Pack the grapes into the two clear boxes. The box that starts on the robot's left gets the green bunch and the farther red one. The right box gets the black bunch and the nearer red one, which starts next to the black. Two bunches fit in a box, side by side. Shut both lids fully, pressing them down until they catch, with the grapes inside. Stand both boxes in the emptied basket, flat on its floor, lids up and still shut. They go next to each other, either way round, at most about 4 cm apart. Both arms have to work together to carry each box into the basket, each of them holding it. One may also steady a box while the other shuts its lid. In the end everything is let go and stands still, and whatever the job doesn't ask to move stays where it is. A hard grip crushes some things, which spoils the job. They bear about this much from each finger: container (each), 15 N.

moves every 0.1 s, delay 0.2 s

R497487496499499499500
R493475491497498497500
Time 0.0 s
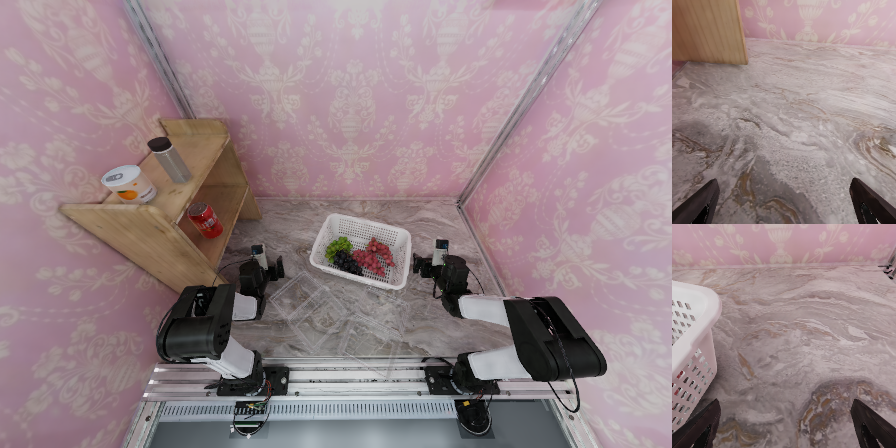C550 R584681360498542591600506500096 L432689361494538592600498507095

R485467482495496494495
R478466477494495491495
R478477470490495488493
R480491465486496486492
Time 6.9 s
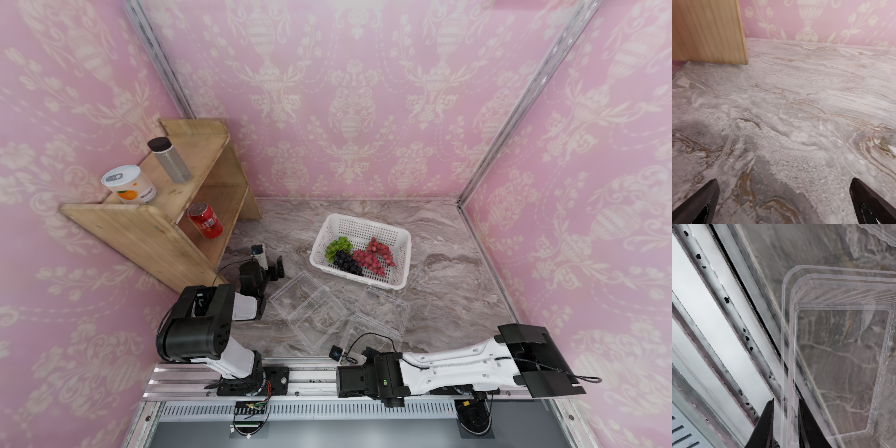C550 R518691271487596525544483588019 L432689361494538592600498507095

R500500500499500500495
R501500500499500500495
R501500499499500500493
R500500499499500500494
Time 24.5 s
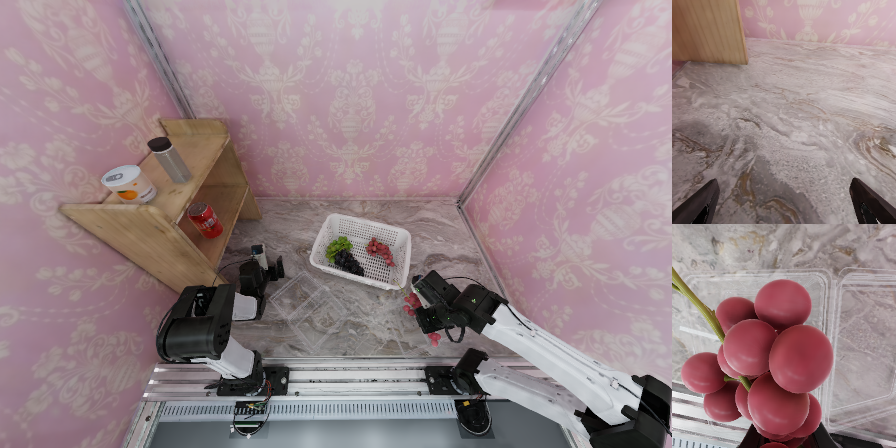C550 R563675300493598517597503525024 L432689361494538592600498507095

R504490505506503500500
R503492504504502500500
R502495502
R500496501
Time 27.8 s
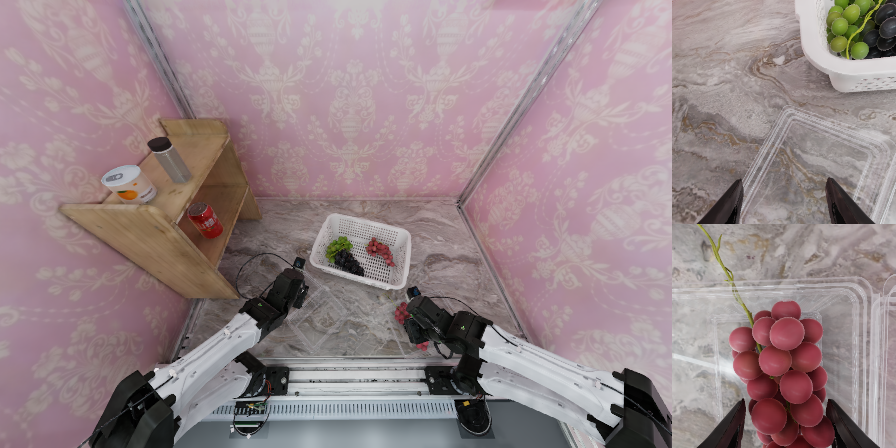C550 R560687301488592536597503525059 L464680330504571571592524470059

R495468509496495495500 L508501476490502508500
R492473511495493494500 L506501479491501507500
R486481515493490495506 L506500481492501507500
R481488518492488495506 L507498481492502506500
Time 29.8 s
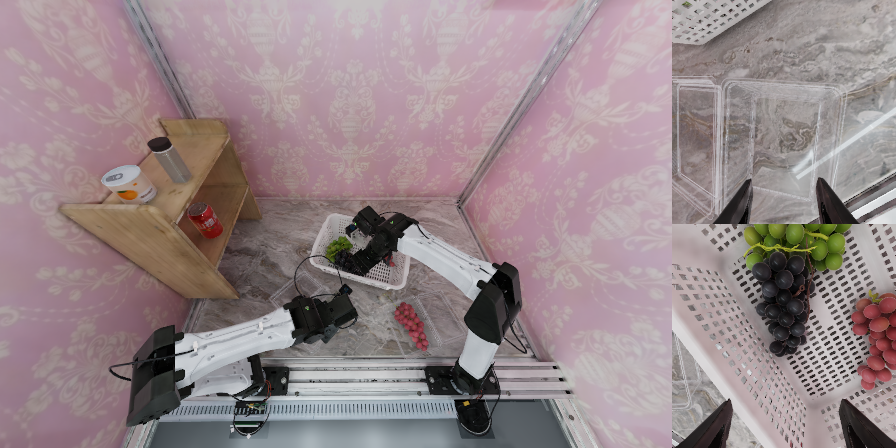C550 R520664346481597517574502567078 L489678302508591540572523434047

R487516511491489499500 L501499489495501504500
R491515506492491499500 L500499490496501503500
R494516504492492499500 L500499491496501503500
R495515502492493499500 L500498491497501503500
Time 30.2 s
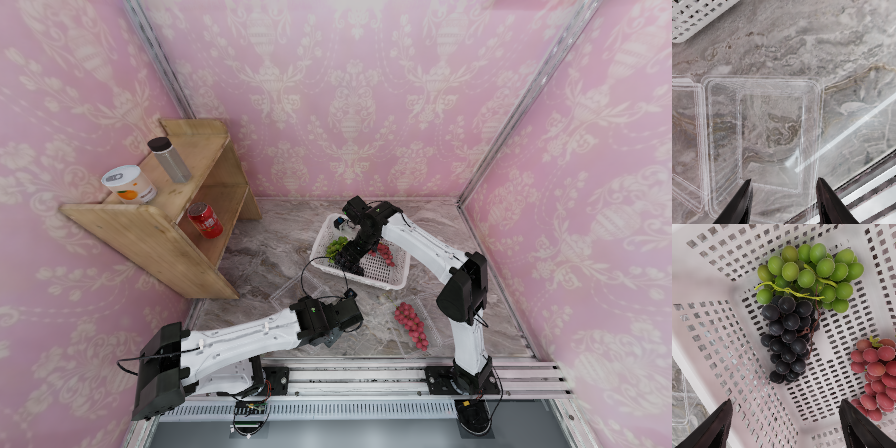C550 R513664353479597514568504574078 L491678299508593536570521432047

R495515503493494499500 L500498492497501503500
R496516503493495499500 L500498492497501503500
R497517502493495499500 L499498493497501503500
R497517502493495499500 L500499493497501504500
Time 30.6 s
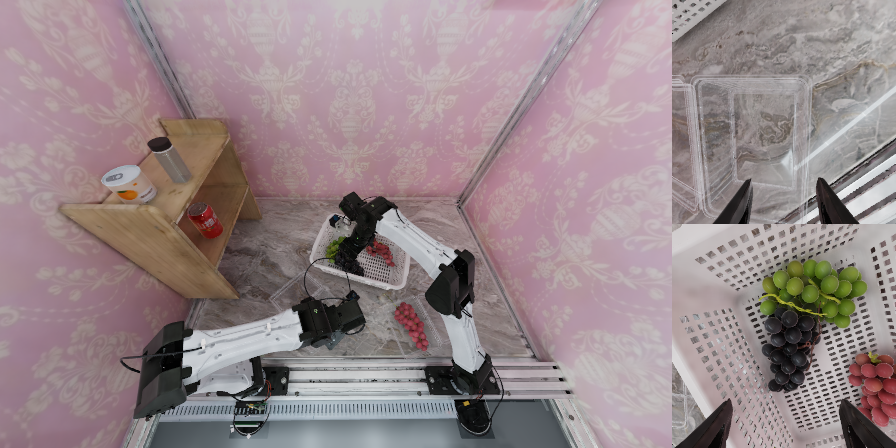C550 R511664355479597512564505576078 L492678298508593535569520430047

R496517502493496499500 L500499493497501504500
R498516500493496499500 L498499494497500504500
R500516498493497499500 L497498495498500503500
R502516496493498499500 L496498496498500503500
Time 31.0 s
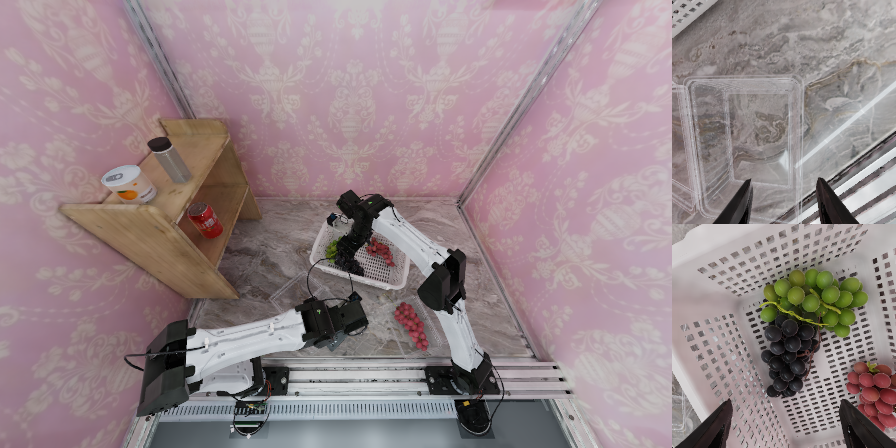C550 R509665357479597510562505578078 L493678297508594533568519429047

R502516497494498499500 L496498496498500503500
R501516498494498500500 L496498496499500503500
R501515499495498500500 L496498496
R501514499495499500500 L497499497
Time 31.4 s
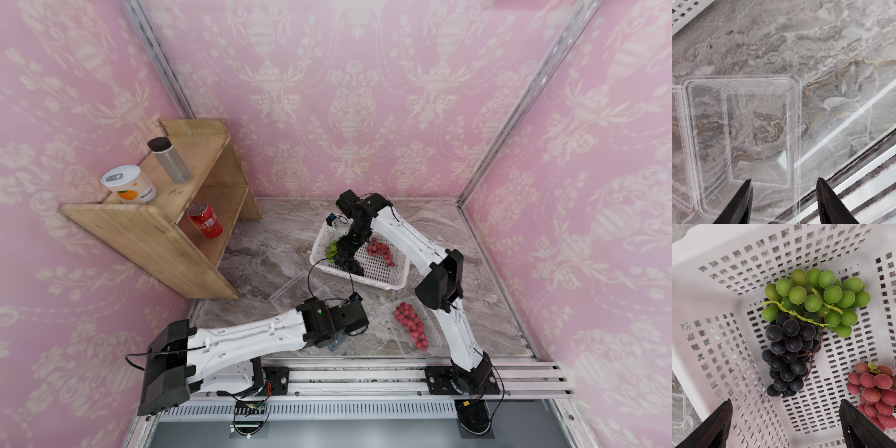C550 R509665357479597509561506579078 L493677296508594533567519429047

R501510498497499500500 L497500499
R500505498 L498500500
R500503498
hold
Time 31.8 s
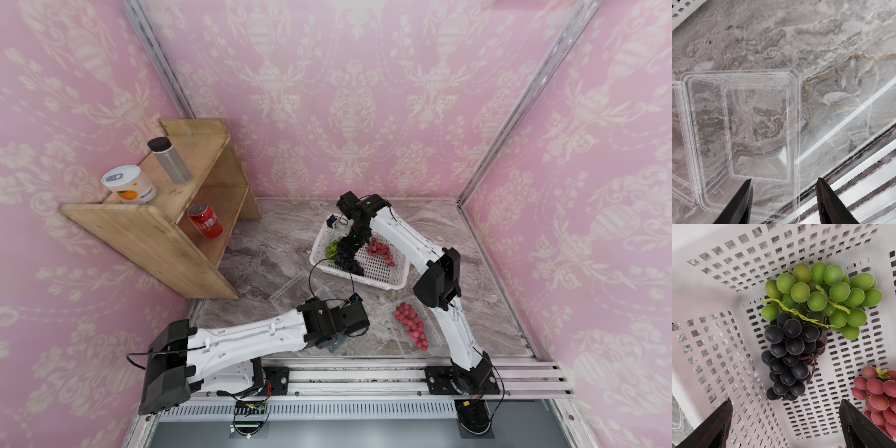C550 R510668357479598504561509579078 L492677295506595532567520428047

hold
hold
R499498501
R499497501
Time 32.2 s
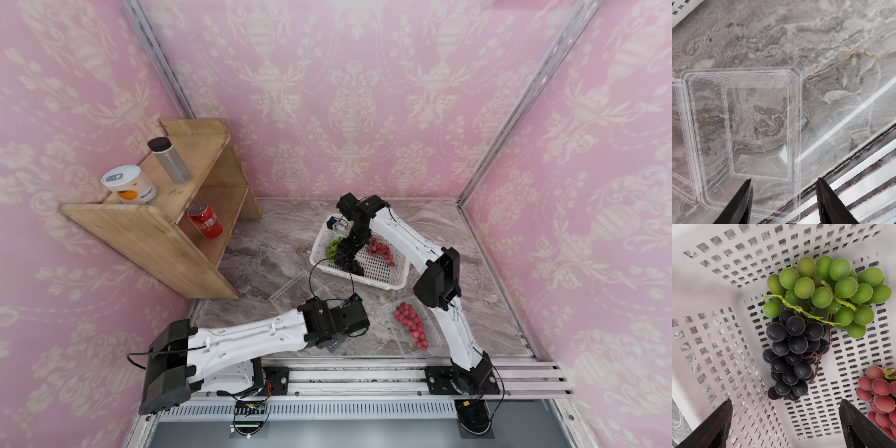C550 R510669356480598503560510579078 L492677295506595532567520429047

R499497501
R499496501
R500496500
R500496500 L501510499500499499495
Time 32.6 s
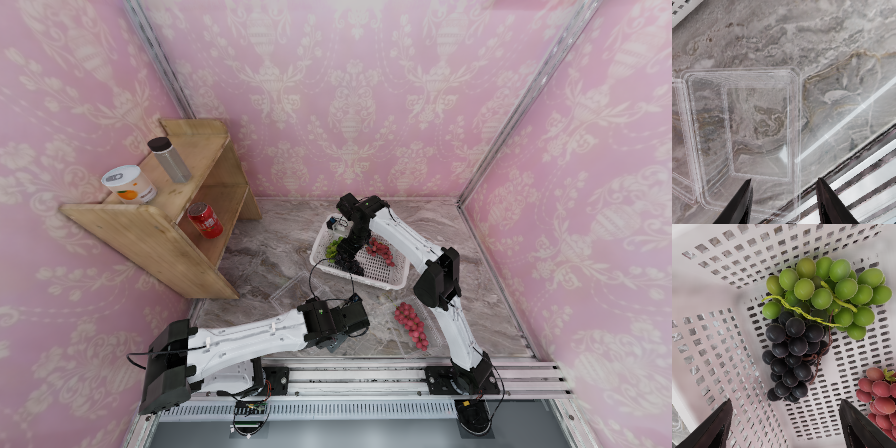C550 R510670357479598504560510579078 L492677295506595532567520429047

R500496500 L503520499500499500495
R501511500498503498500 L502533498500499500492
R503526499495505495500 L500542498500499501494
R504540499492507493500 L500537499500499499494
R505552499490509491500 L503529501
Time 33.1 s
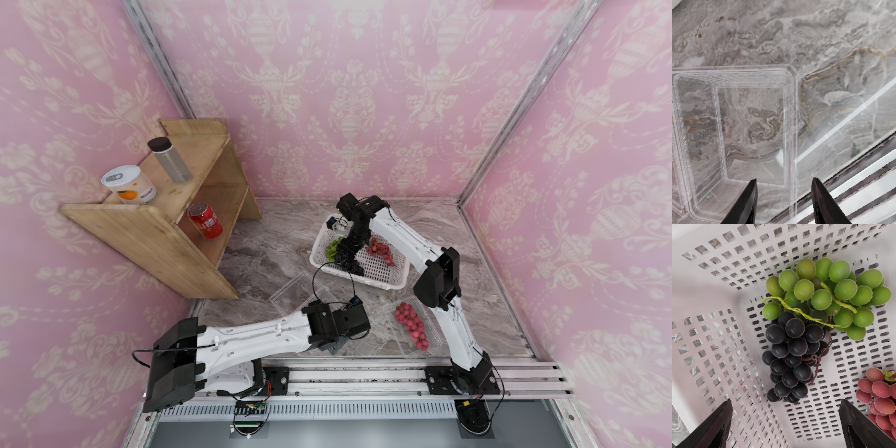C550 R510670357479598504561510579078 L492683295504595531567520429039

R506558499490509491500 L505521502501500497500
R506558499492507492500 L503515501501500497492
R505554500495506494500 L501510501501500498495
R503548504498504496500 L499506500500500499492
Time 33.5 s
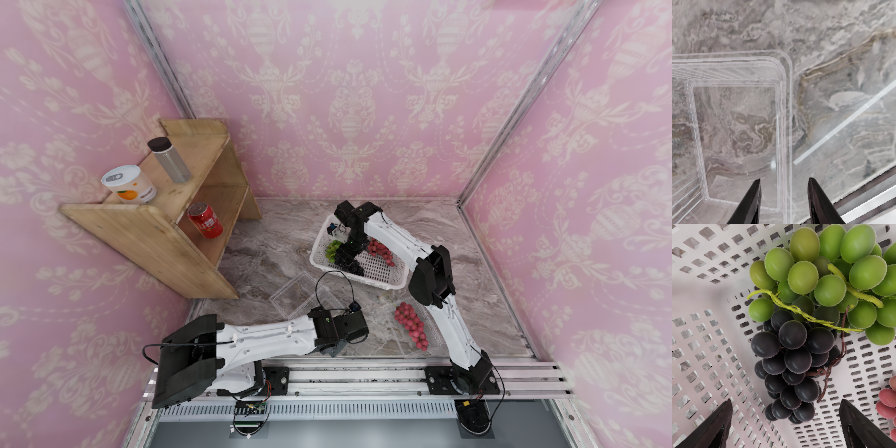C550 R510683356486599496566513574078 L493691295505595531568520429031

R502547505499503497500 L498505499500500500492
R501536505499502498495 L502505500500496501492
R502526504499502498495 L506505502500492501492
R502517503499502498492 L514504504500486501492
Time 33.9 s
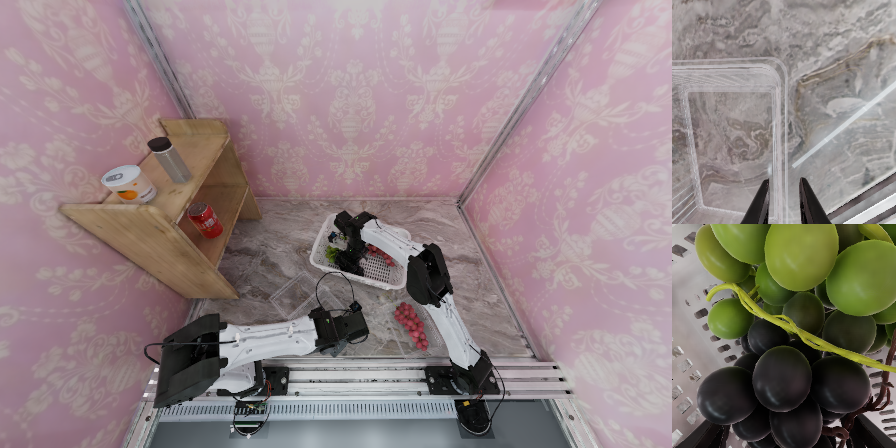C550 R510694356487599494568513572077 L494692295506595532568520430021

R504516501499502497492 L521499507500482499492
R505516500498502496492 L524497509501479498494
R505516500498502496492 L520498508500477499500
R504516499498502497492 L517499507500477501500
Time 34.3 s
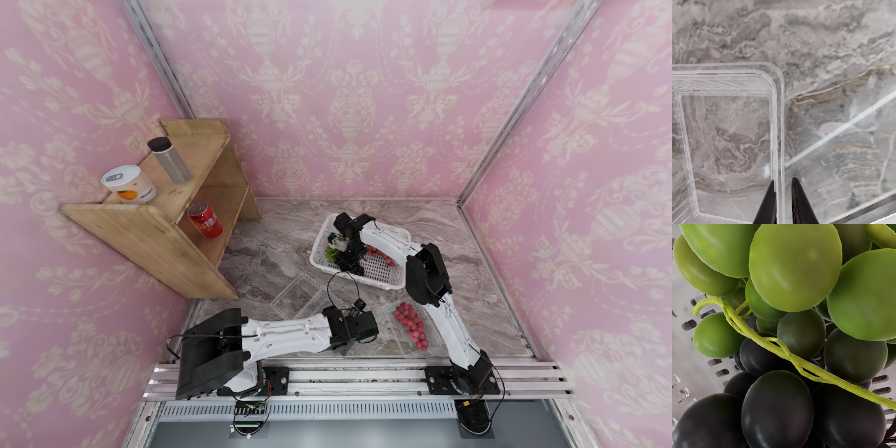C550 R510694357486599496568513572068 L499693296502595532576520438010

R504515498497502497492 L515500507500476502500
R503514497497501498492 L514500507500476502500
R502513496497501498492 L512500507500476502500
R501511495497500498492 L510500507500477502500
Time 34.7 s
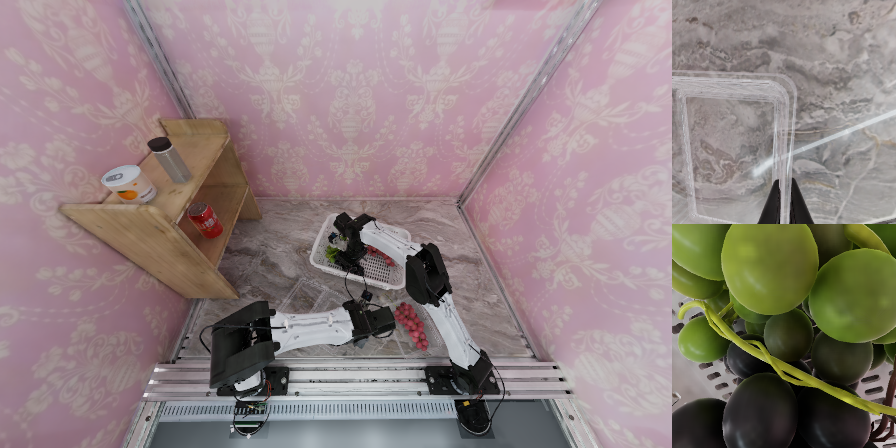C550 R511695358488599497569510572055 L509693299496595532589518459007

R501509494496500498492 L509500507499477503500
R500497493497499500492 L506501507499479503500
R500485493498499501492 L502501506499482504500
R500470493500499502492 L495501502499487504513
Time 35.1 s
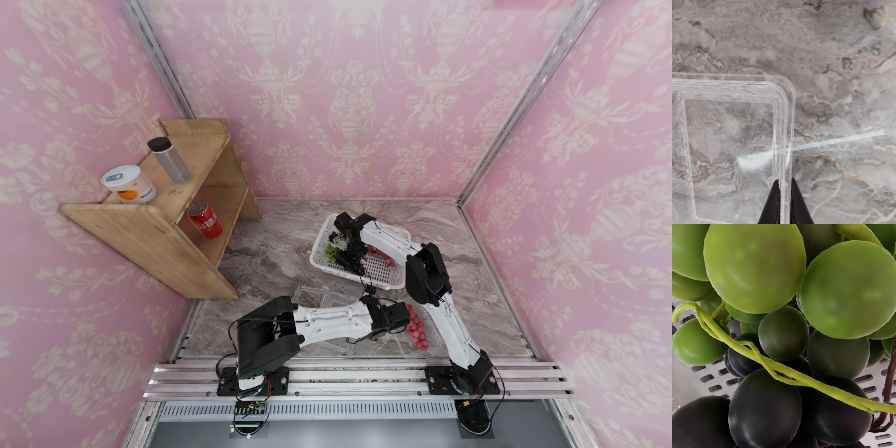C550 R511695358488599498570510571046 L516693301491595531595517476007

R500456494501499503492 L491500501499492504513
R499451496503499503492 L490500500499495504507
R499439496505500505492 L491497501499497504510
R501431496506500506492 L492495501499498503510
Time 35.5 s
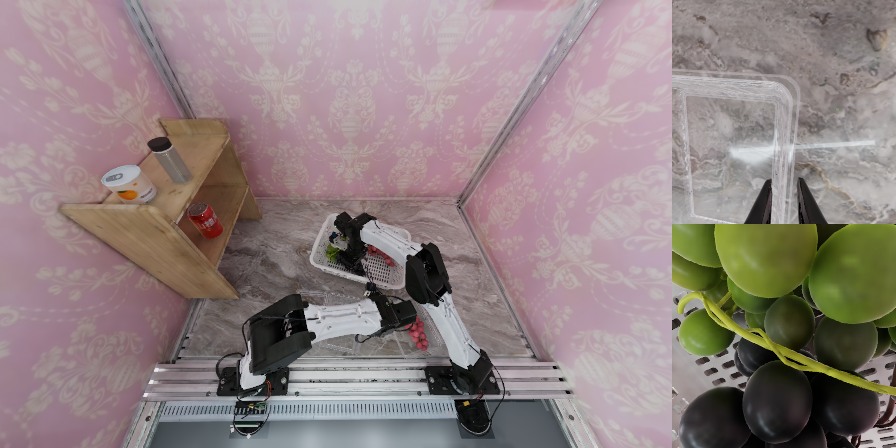C550 R512692357489599496570511571036 L518693302487595530598517487019

R502428495507500506492 L492494501499498503506
R507416492509501507492 L491482502499499503500
R507425492509501507492 L492482502499499503500
R513422489509502507492 L492470503
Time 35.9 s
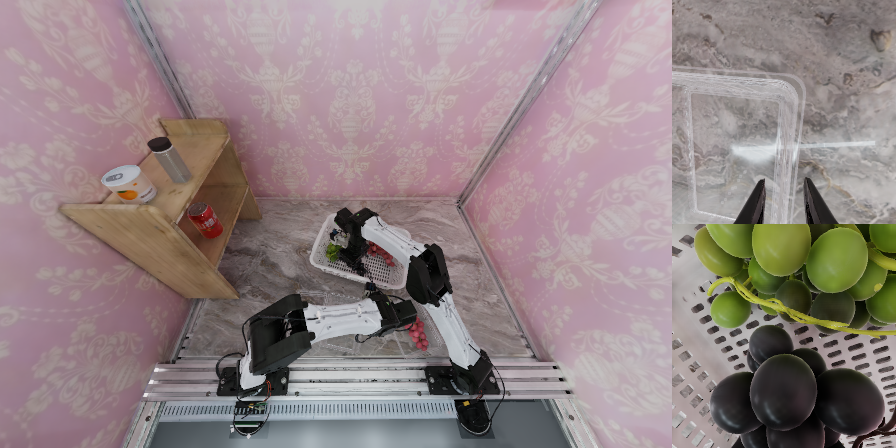C550 R512685356489599496570511570028 L518692301486595529597518487029

R523427481508504505492 L478463513499501503505
R534430474506506503495 L464454523499504503505
R537435472506507502495 L455459529500506503509
R534439475507506502506 L453467530500509503507
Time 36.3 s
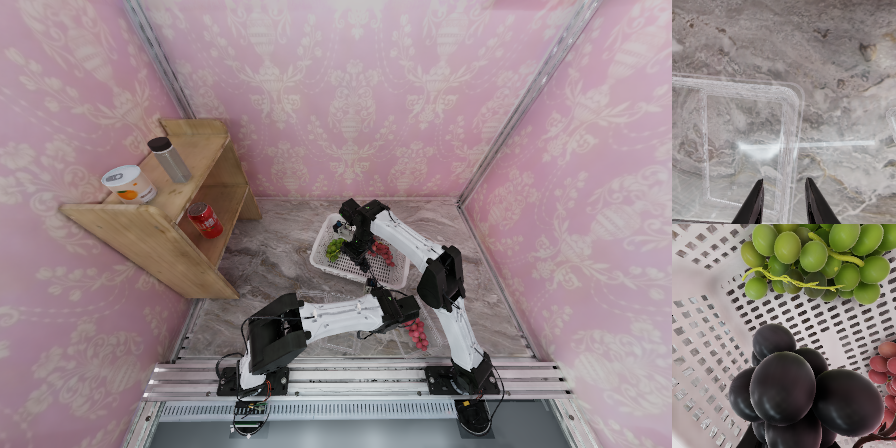C550 R516673353486599500572510569026 L517686304486595529597519488032

R531446476507506502500 L454481526499511505500
R531455474507506501500 L455489526498513506507
R532459472507507501500 L459490528499513505507
R533460472507507501500 L462488529500514503500
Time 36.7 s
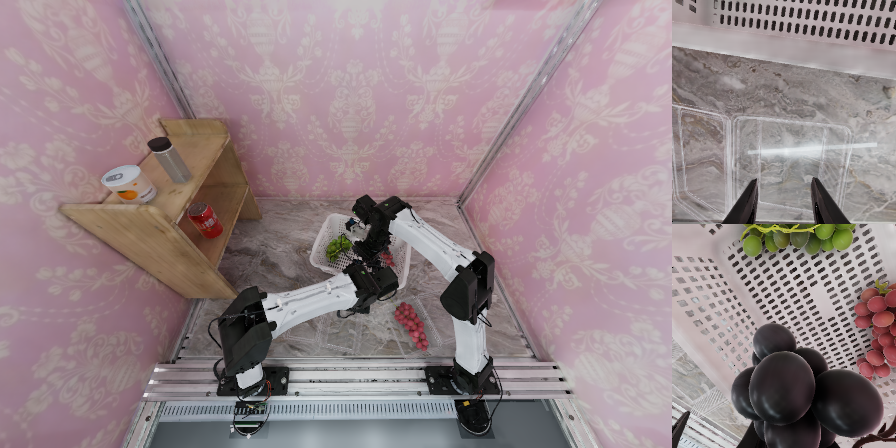C550 R525662346487599502576509564026 L505676314487595530597518485041

R532463473509508502500 L468486532500514502508
R531468472509508502500 L472486534500515502508
R531473471509508502500 L474487535500515502505
R527477472511509503500 L481485538501516501509
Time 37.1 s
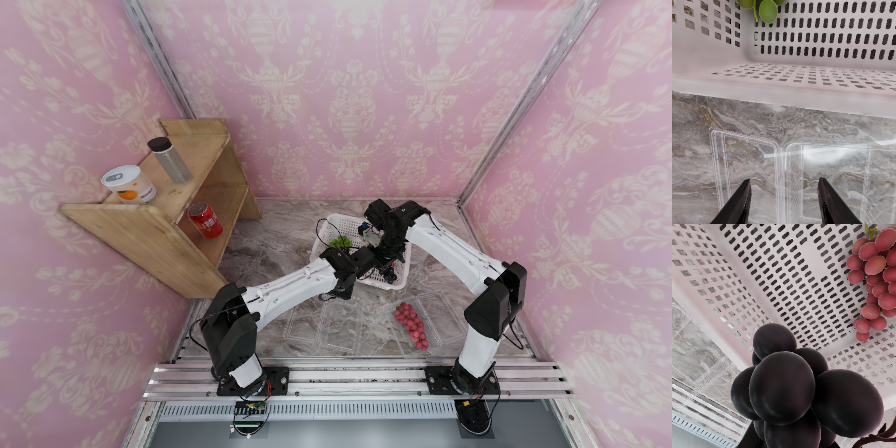C550 R534658337490599503581507558026 L493674325486594530595521477051

R524480473512509503500 L488483541501517499508
R523482472512509504500 L493483544501517499500
R519484473513509505500 L499489545500518500507
R516488472513509505500 L504494544499518501507
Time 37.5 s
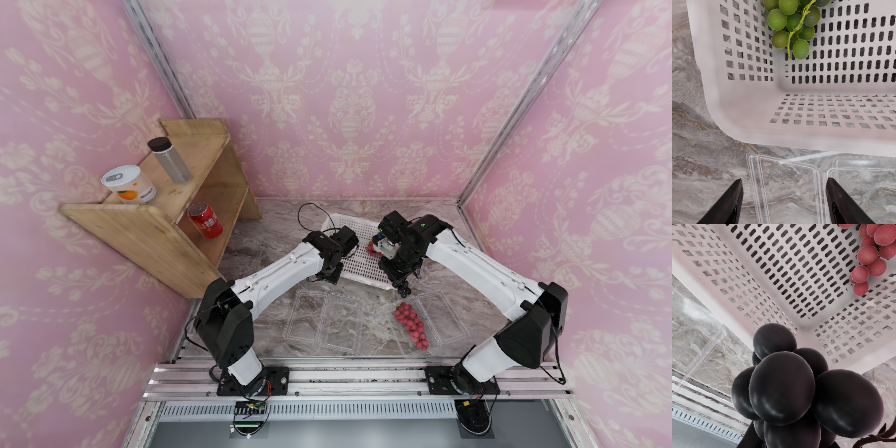C550 R544659326492600506587504550026 L485668339488594533591523466061

R513491472514509505500 L507496543499518501505
R510496473514509505500 L513497542499517501500
R508499475514510505500 L516500540499515501500
R507501477514510506500 L519503538499515502500
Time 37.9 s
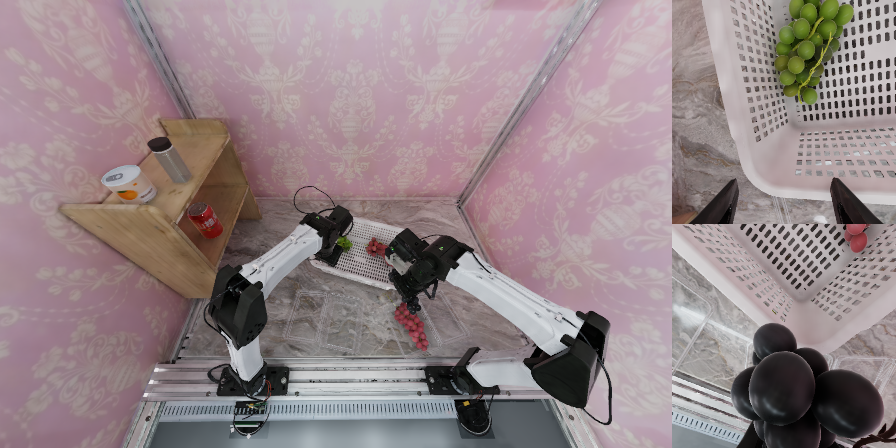C550 R549662315493599512590501543025 L486666354492593536585525454068

R504503481513510506500 L520508533498514502500
R503502485513509507500 L519509529497512502500
R500500490512508507500 L516509523497510501500
R499497494512507507500 L513508518497508501500
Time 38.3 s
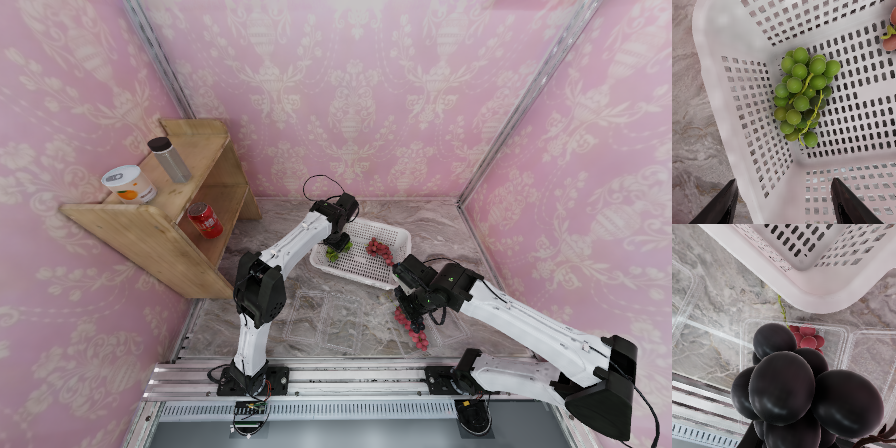C550 R552667306494598517593499537025 L493667366494592538579527446068

R499494498511506506500 L508507511497507501500
R499493499510505506500 L507506510497506501500
R499492499510504506500 L506506508497505501500
R499491499509503506500 L506506507497504500500
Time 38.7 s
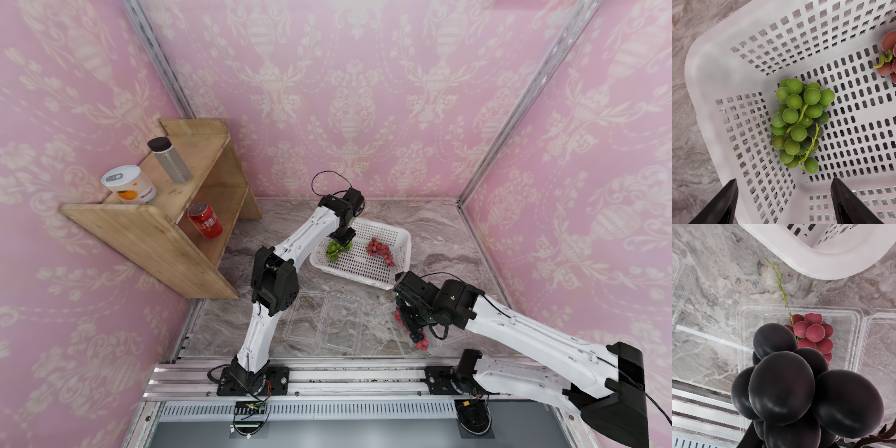C550 R552672301494598521595499531025 L498669373496592539575528441068

R499491500509502505500 L505507505497504500500
R499490501509502505500 L504507504497504500500
R499491500509502505500 L505506505498504500500
R500491500509502505500 L506507506498504500500
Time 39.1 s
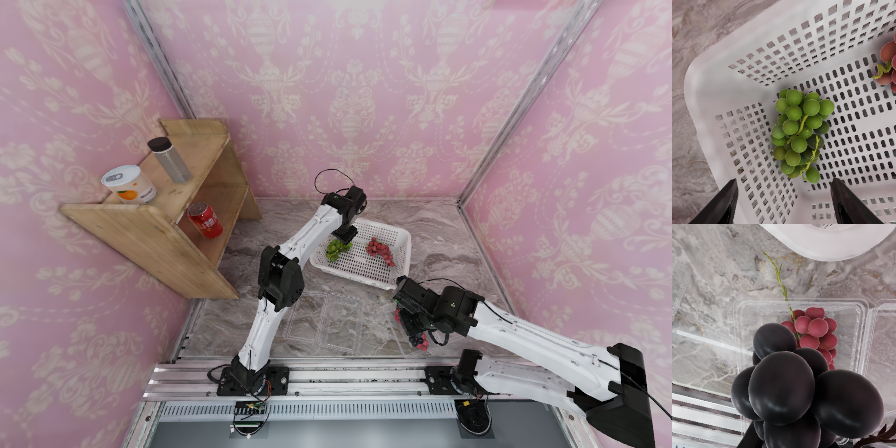C550 R552674299495597523596498529025 L500669376496592539574529439068

R500489501508502505500 L504506504497503500500
R500488503508501505500 L502506502497503500500
R499487505507500505500 L500506499497502500500
R499487505507500505500 L500505498497502500500
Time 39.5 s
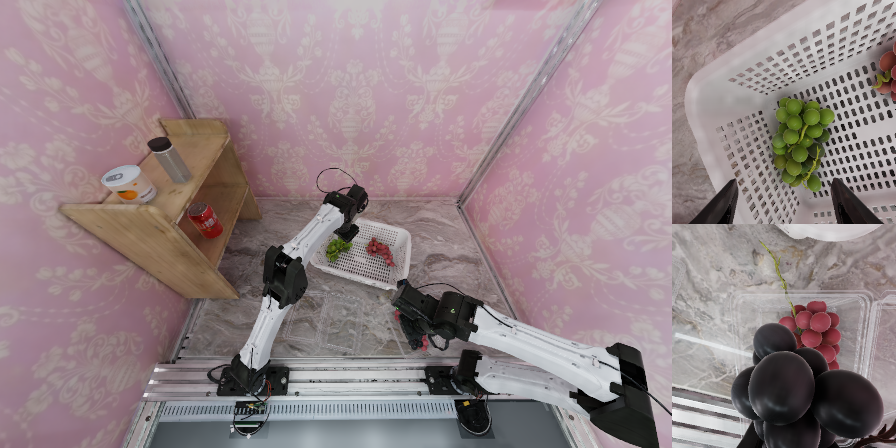C550 R552675298495597524596498527025 L501670378497592539573529438068

R499486505507500505500 L500505499497502499500
R499486504507500505500 L499505499497502499500
R499488504506499504500 L501504499
R499492503504499503500 L500503500
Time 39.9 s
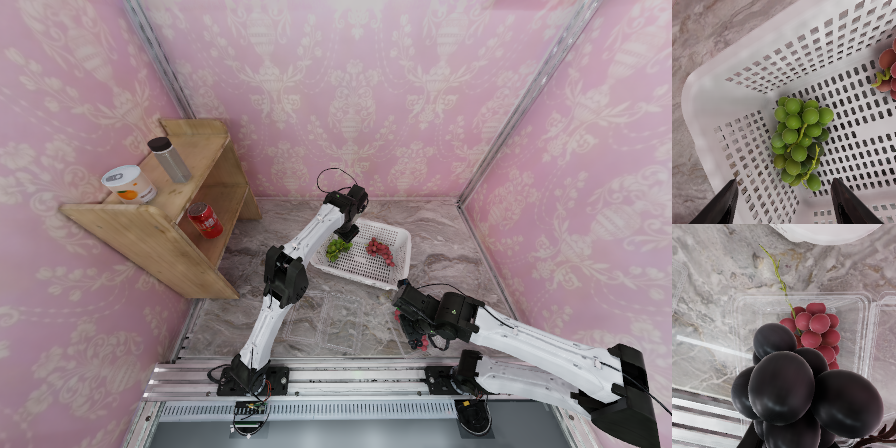C550 R552674299493596527596499526025 L501670377497593538572528436068

R499496502 L499503501
R499498501 L498501501
R499498501 L499499501
R499498501 L499498501
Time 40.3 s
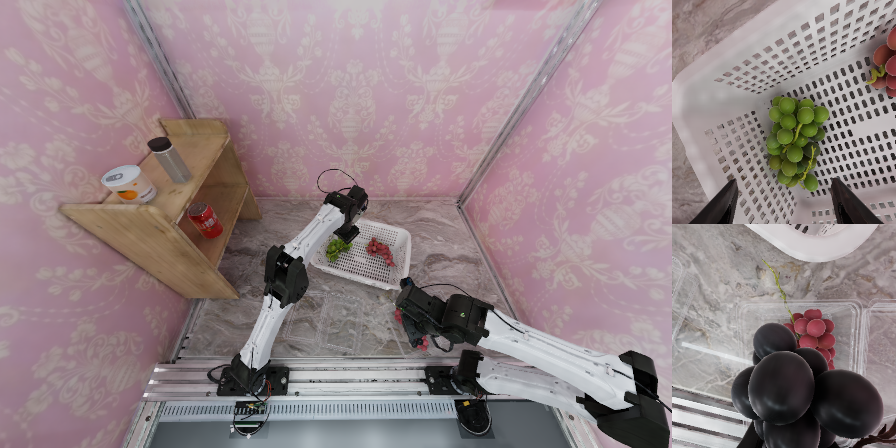C550 R552672299491595530596501526025 L502672377498593536571527435068

L500498500
hold
hold
hold
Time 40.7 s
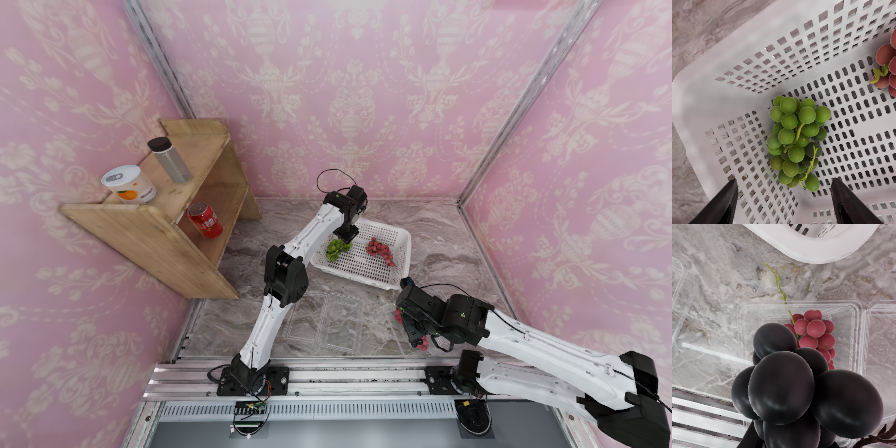C550 R552672299491595530596501527025 L501672377498593536571527435068

hold
hold
hold
hold
